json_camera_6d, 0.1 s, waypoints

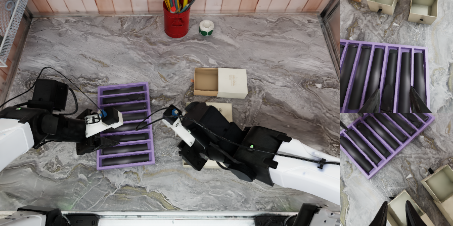R 36 74 608, -44 4 90, 61 -72 33, 27. L -156 62 648, 67 18 72, 21 89 -42, 43. Camera 693, -1 -40 -92
{"right": {"position": [0.036, 0.074, 0.608], "rotation": [-0.660, -0.692, -0.292, 0.610, -0.721, 0.329], "gripper": 0.027}, "left": {"position": [-0.156, 0.062, 0.648], "rotation": [0.713, -0.427, -0.557, 0.206, 0.886, -0.416], "gripper": 0.043}}

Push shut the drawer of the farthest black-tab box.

{"right": {"position": [0.096, 0.096, 0.609], "rotation": [-0.379, -0.856, -0.351, 0.864, -0.463, 0.197], "gripper": 0.027}, "left": {"position": [-0.076, 0.070, 0.643], "rotation": [0.634, -0.380, -0.673, 0.095, 0.903, -0.420], "gripper": 0.043}}
